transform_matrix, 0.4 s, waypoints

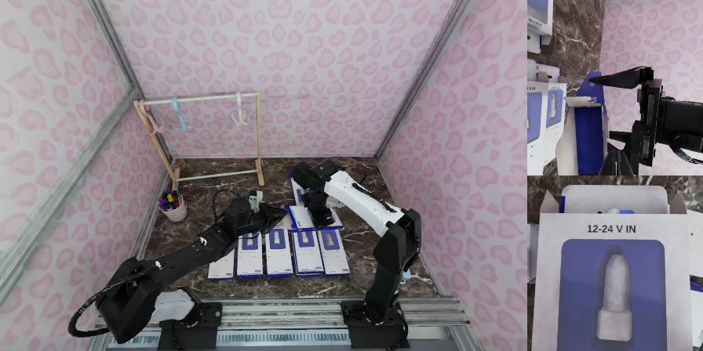R 275 -127 171, 1 -12 -99, -97 -24 2, 89. L 259 -6 226, 42 -88 -23, 9 -22 97, 0. Camera -119 65 876, 64 -1 -77, -1 -100 0
right matrix: 0.244 -0.970 0.012 0.275 -0.963 -0.244 -0.116 -0.127 0.116 0.017 -0.993 0.171; gripper: 0.089
left matrix: 0.904 0.087 0.418 0.259 0.427 -0.218 -0.878 -0.006 0.015 0.972 -0.234 0.226; gripper: 0.000

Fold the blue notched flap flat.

right matrix: 0.311 -0.950 0.020 0.262 -0.942 -0.311 -0.128 -0.112 0.128 0.020 -0.992 0.170; gripper: 0.087
left matrix: 0.907 0.072 0.416 0.257 0.422 -0.194 -0.886 -0.010 0.016 0.978 -0.206 0.232
